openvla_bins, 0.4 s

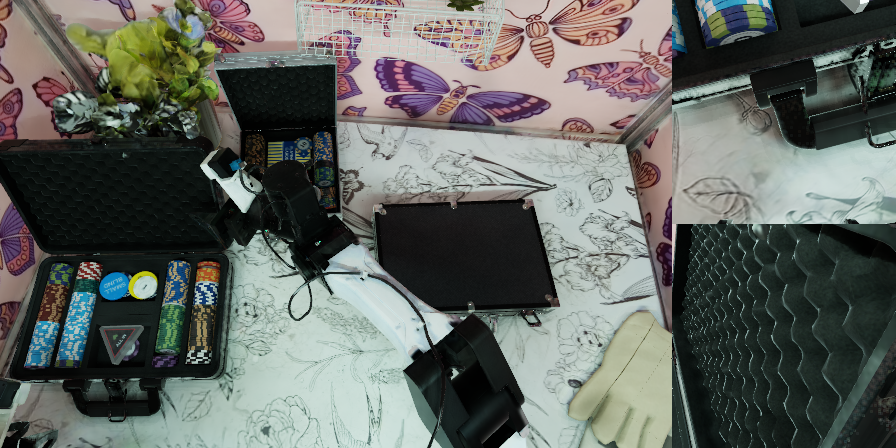R -201 -42 696, -89 -24 39, 42 -76 49, 82. L -430 302 617, 12 -4 99, 97 21 -10, 45. Camera 775, -1 -42 -91

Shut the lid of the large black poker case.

129 154 106 175 130 105 205 128 128 128 128 128 128 118
